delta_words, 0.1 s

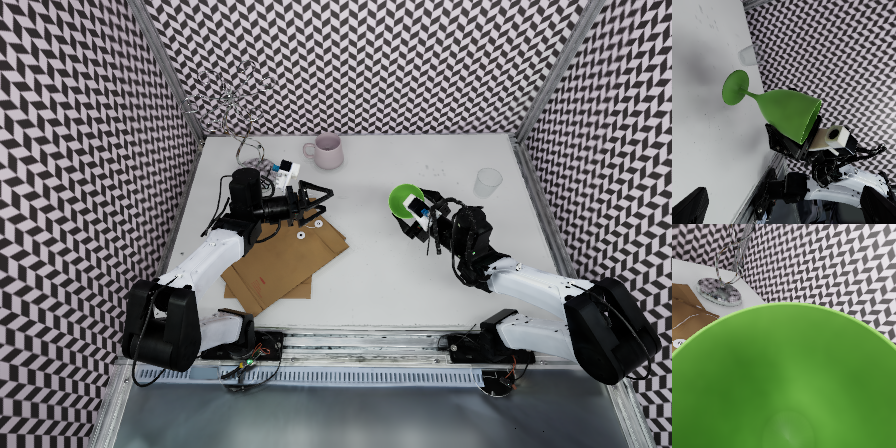R 160 699 498, -62 14 78, 64 -49 59, 77. L -43 655 474, 95 16 28, 23 -95 -22, 93. Camera 895, -2 85 53, 100 2 0

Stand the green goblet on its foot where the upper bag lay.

R right 40 down 48 near 27 tipnear 19 cw 12 tipleft 8 close 17 L left 2 down 1 near 3 tipnear 1 open 1
